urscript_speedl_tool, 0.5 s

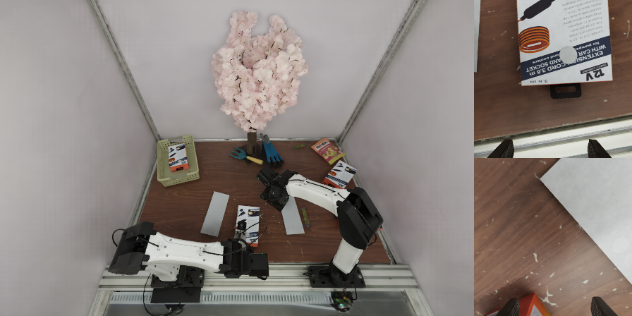R 146 810 406, 1 98 20, 77 12 -62, 59. L -6 785 190, 8 90 43, 98 0 -18, 59. Camera 887, -2 77 64, 100 2 0

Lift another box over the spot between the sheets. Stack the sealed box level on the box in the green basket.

speedl(in_tool([0.128, 0.055, 0.023, -0.03, 0.19, 0.03]), a=5) # right
rq_move(90) # right
speedl(in_tool([-0.036, 0.038, 0.050, 0.01, 0.07, 0.00]), a=5) # left
rq_move(88) # left
